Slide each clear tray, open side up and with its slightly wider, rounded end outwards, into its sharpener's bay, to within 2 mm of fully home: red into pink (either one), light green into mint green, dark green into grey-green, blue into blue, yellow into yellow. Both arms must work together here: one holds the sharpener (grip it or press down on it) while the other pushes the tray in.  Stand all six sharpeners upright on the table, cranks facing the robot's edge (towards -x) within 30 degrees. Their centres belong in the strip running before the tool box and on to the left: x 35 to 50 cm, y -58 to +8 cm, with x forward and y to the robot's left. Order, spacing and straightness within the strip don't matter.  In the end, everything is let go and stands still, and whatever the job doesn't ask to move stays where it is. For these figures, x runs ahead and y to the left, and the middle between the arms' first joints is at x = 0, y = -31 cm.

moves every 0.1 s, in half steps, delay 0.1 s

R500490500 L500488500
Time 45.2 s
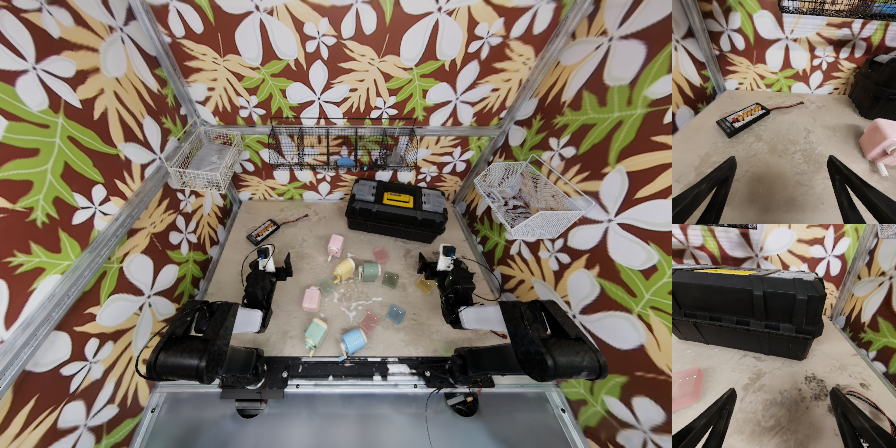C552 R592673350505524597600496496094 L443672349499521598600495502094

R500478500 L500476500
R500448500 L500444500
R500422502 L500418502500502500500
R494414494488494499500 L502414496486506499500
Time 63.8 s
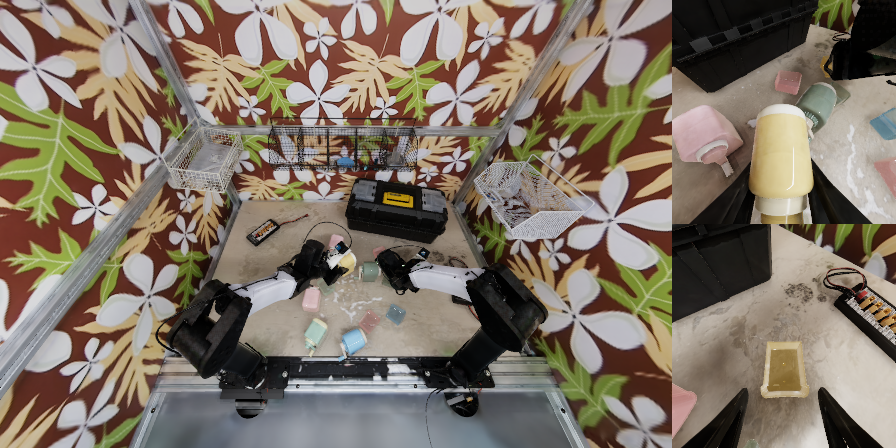C552 R576691340553569549569499427071 L507677340568559544555498417046

R507530509498498506500
R508528507498498506500
R508528505498498506500
R506528504497498508500
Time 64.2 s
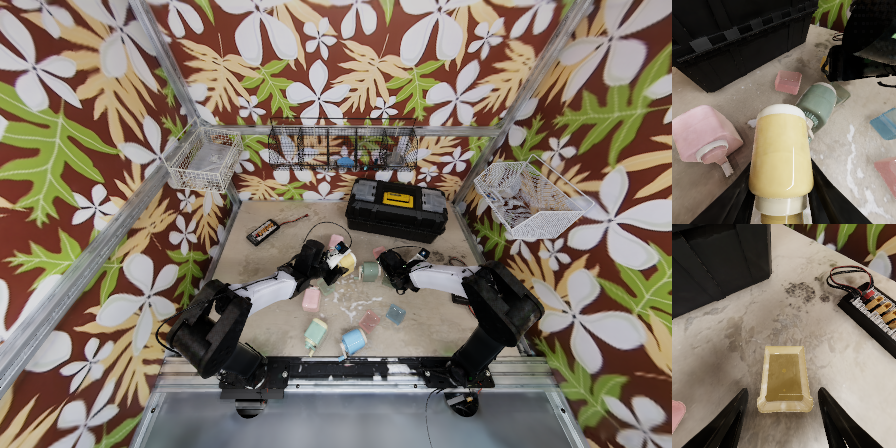C552 R577693341553569549569498427071 L507677340568559544555498417046

R504524502497498508500
R502520500497500508500
R500518498498500506500
R498518498496500506500
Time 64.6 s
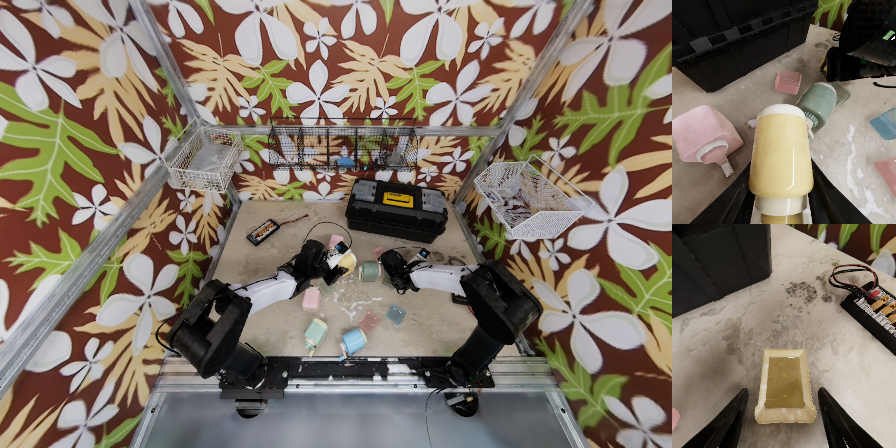C552 R578694342553569549569499428071 L507677340568559544555498417046

R500516498496500506500
R498514498497500508500
R498510500498500506500
R500508498
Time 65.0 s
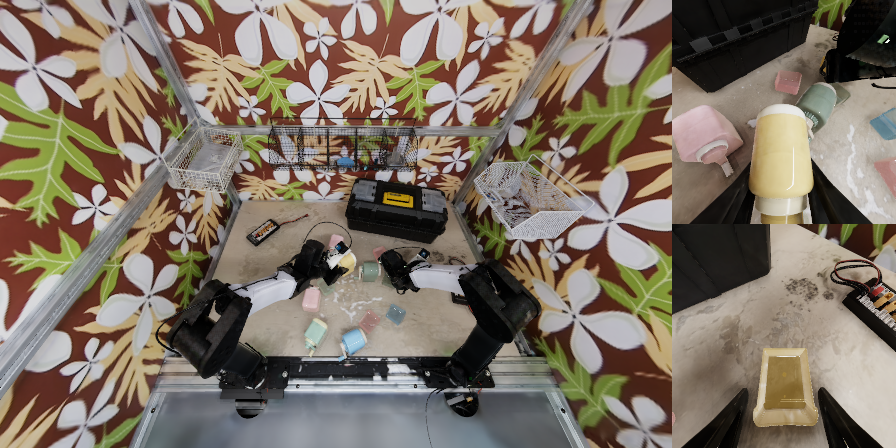C552 R578696342552570548569499427071 L507677340568559544555498417046

R500506498
R500504498
R500504498
hold
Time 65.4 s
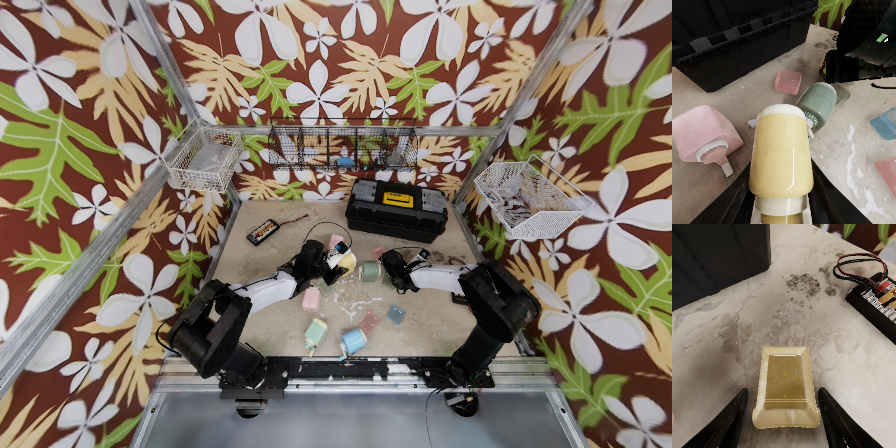C552 R578696342551571548569499428071 L507677340568559544555498417046

hold
hold
R502500498500500500460 L500490500
R502500498500500500460 L500478500
R502500498500500500460 L501460490500506500490
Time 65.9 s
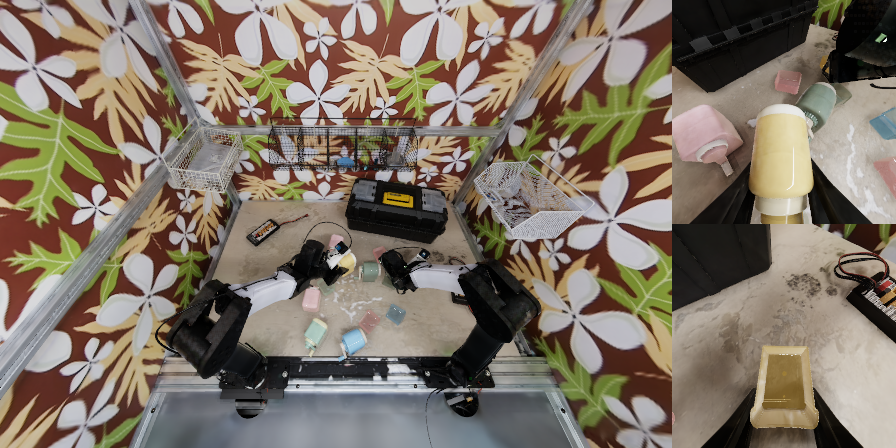C552 R578696342551571548569500428050 L507677340568559543555498417046

R502500498500500500460 L501444482502510500490
R502500496498500500460 L503444458502522498490
R502500496498500500460 L505454434504532498490
L505474426500536498490
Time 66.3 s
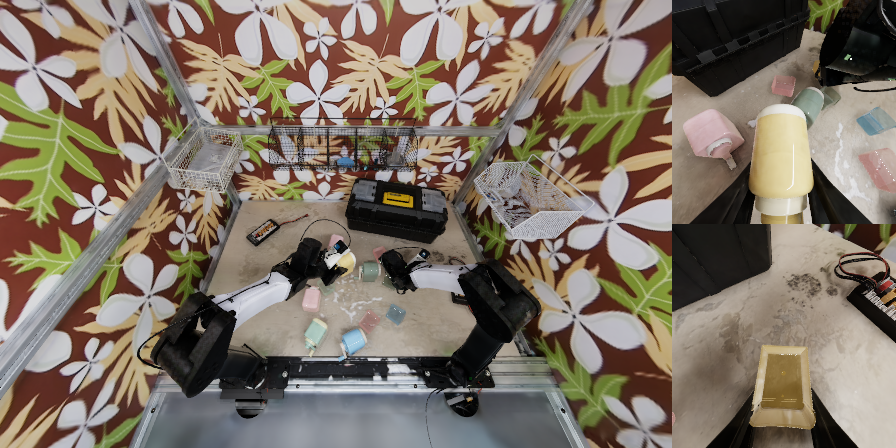C552 R578696342551571549569500428047 L506670336569559542552499414046

R500492498 L504490412498538500490
R500484498 L503502402496540502490
R500476498 L502502392496542502490
R500476498 L503498422498532500490
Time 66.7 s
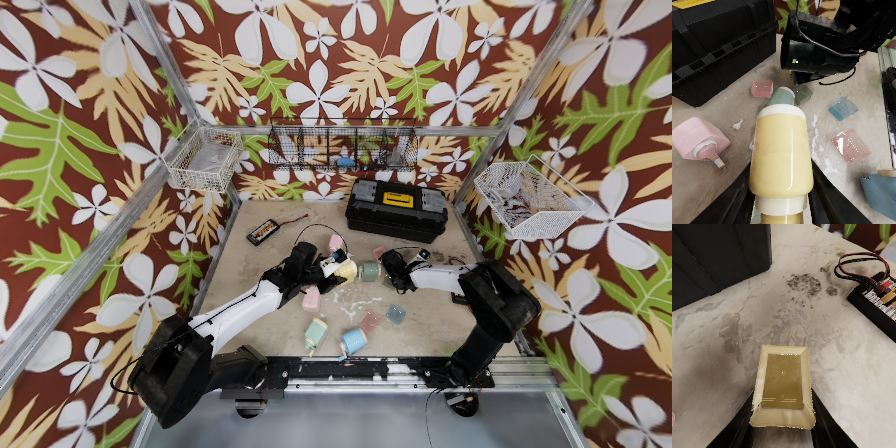C552 R578696342551571548569499428047 L506666325576557531538501407046

R498456502502496500490 L503498422498532500490
R495438508506494502490 L502500416496534502490
R493420510506492502490 L499498400496540502490
R491434511506494502490 L501498422496532500490
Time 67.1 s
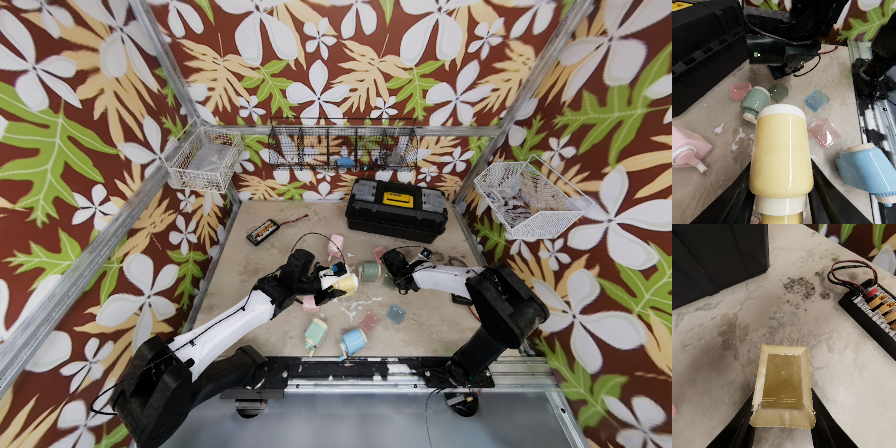C552 R578693340551572548570498429047 L506664314580557521524502403046

R489442507506484502490 L499500422494532500490
R488448503504476500490 L498504414494536502490
R486448499504470500490 L497500406494538502490
R478456494506462500490 L498498414494538500490
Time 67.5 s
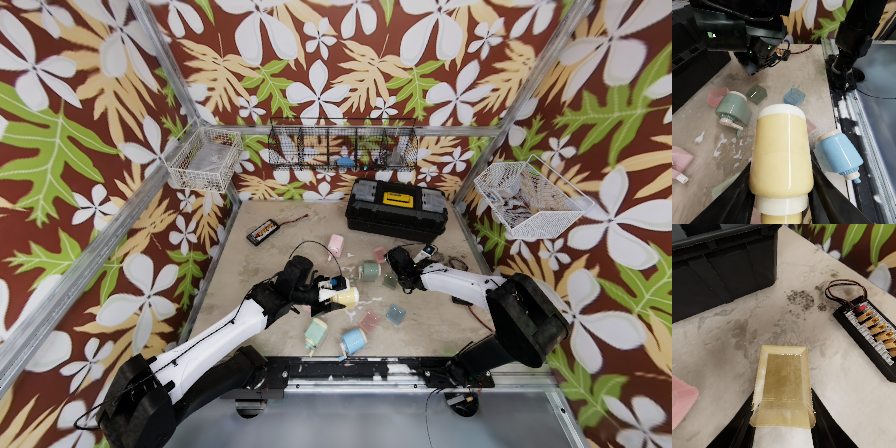C552 R578686340547572551575497434047 L506662303582556510510503401046

R470470492506452502490 L497500426494534502490
R461476483506446502490 L498508448492524501490
R451472485508442505490 L499508464492518501490
R441468484512440505490 L500504478494512500490
